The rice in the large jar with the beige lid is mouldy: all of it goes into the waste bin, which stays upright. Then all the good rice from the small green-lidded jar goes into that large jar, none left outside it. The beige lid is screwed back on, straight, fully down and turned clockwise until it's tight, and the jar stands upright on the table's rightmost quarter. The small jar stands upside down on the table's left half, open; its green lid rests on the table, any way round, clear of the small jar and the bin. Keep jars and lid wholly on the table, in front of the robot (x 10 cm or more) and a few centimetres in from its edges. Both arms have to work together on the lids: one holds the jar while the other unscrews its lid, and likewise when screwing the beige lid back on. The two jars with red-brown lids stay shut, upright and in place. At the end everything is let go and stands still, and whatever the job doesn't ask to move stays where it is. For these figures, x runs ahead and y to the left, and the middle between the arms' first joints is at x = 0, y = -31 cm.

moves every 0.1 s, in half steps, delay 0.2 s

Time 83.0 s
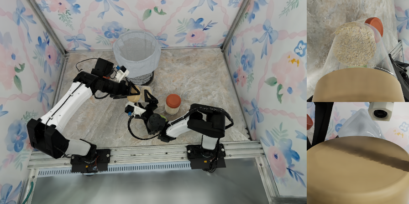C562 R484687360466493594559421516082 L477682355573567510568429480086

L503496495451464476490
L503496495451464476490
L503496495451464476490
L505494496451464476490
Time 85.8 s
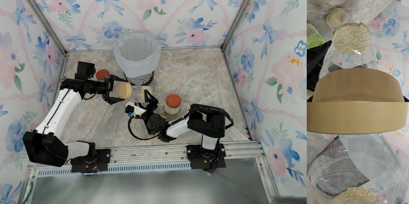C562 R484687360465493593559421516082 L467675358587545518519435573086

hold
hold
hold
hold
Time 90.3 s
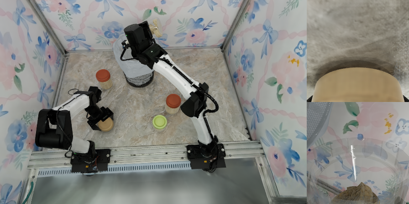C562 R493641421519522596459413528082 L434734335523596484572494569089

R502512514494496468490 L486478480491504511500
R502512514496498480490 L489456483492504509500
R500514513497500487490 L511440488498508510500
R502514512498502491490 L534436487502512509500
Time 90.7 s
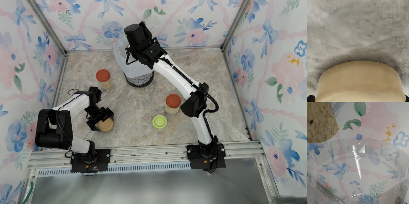C562 R493641421519522596439426529082 L433733335522596482572496569092

R503514513498502494490 L555442478502514509500
R502514512 L562452474502510509500
R502514512 L542466478499502508500
R499512508501506517490 L544472481501500507500
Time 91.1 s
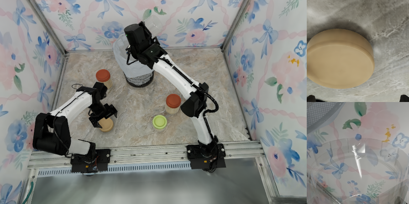C562 R493641422519522596437428529082 L440724335519597485579494560092

R497508505507508536490 L551472486505502506500
R498500501507508536490 L542478488505502506500
R503496497514514564490 L549478493509502505500
R503494497520520590490 L554478496511502504500
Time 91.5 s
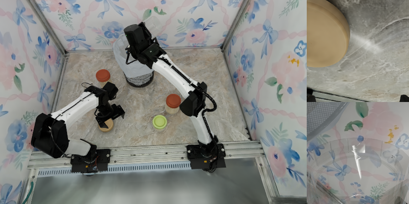C562 R493643423520522595442424530082 L451720333518597486584493554092

R503496497517516577490 L544482500511500504500
R503496497520520590490 L552482503513502503500
R503496497522522604490 L556484505514502504500
R503496497518518587490 L545488507512500505500
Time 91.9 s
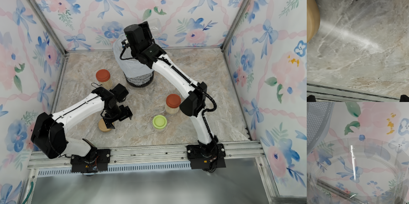C562 R493643423520522596471408527082 L460717331518598489587489549092

R503496497518518581490 L553484508514502504500
R503496497517518580490 L556482508515502506500
R503496497513514562490 L546486508515500506500
R503496497510510546490 L554482505517502504500
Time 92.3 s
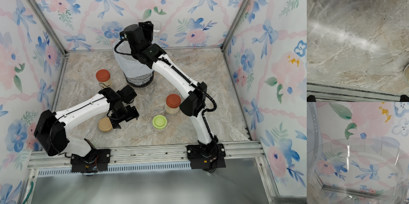C562 R493643423519521596511403520082 L469714331518598492589487544092

R503496497506506529490 L556480505517502504500
R503498497504504520490 L545484510515500506500
R503498497503504513490 L549486506515502503500
R503498497503502510490 L542490507515500506500
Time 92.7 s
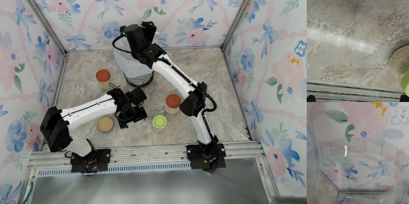C562 R493642423519521596530406515082 L480711330518598497591484538092

R503498497502502509490 L546488508517502504500
R503498497502502509490 L545490507515502503500
R505490496502502509490 L533492509515500503500
R505490496 L527494511514498504500
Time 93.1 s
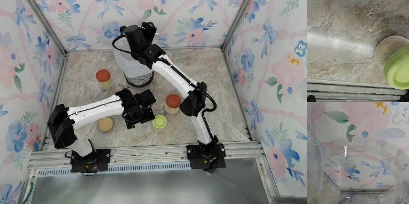C562 R493644423520522596533407514082 L488710329518598500593483533092

R505490496 L523496512513498503500
R505490496 L520496512511496504500
R505488496 L516496510510498502500
R503488497 L512496508510496502500
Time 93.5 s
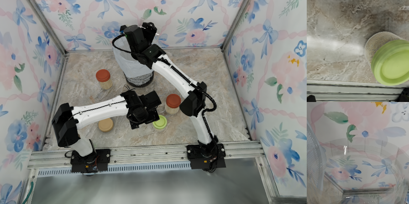C562 R493644423520522596536408514082 L493709329519598503593481530092

R503488497 L511498507510498502500
R502494499 L512498508510498502500
L513498510510498502500
L509498511510496502500
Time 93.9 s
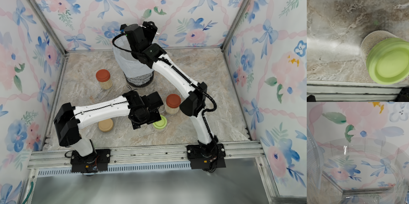C562 R493642423520521596536408513082 L495709329519598504594481529092

L506498510508496504500
L503498510507496502500
L501498510507496502500
L499498508507496502500
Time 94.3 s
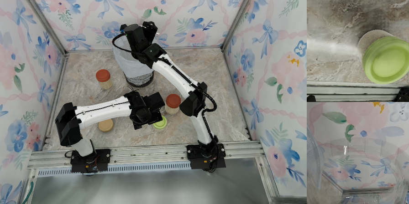C562 R494642423520521596536408513082 L496709329519598505594480528092

L499498508507496502500
L501498507505496503500
L499498506
hold
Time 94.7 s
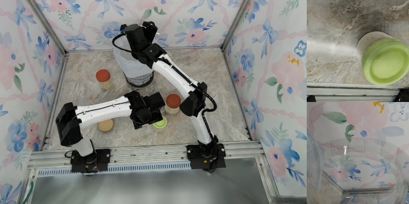C562 R494642423520521596536408513082 L496708329518598507594481529092

hold
hold
hold
hold
